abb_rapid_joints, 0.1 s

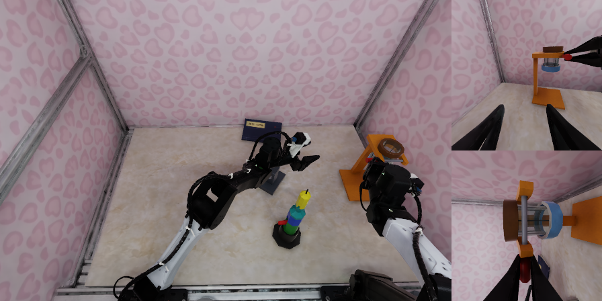R joints -11 62 31 18 11 88, 359 -412 227, 89 -38 -24, -25 1 -97, 15. L joints -43 149 114 37 33 2, 452 -236 176, 25 -97 2, -97 -25 -5, 65. Camera -108 85 871, 63 -1 -78, -1 -100 0
T_ROB_R: MoveAbsJ [-11.4,62.3,31.1,18.0,11.2,87.9], vmax, fine, tool0;
T_ROB_R: g_MoveTo 15.2;
T_ROB_L: MoveAbsJ [-42.8,149.0,114.3,36.8,33.0,2.3], vmax, fine, tool0;
T_ROB_L: g_MoveTo 65.5;

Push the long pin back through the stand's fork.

T_ROB_R: MoveAbsJ [-11.9,63.0,31.3,18.3,11.3,87.5], vmax, fine, tool0;
T_ROB_R: g_MoveTo 0.0;
T_ROB_L: g_MoveTo 66.0;
